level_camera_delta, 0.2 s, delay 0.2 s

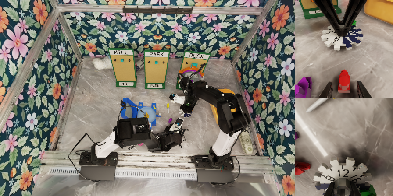R 229 936 468, 0 100 -1, 50 0 86, 21. L 181 965 383, 51 37 78, 84 2 -55, 31. Camera 990, 0 86 51, 100 0 0

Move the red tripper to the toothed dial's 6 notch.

R500500500500500500489 L502502501500501500501
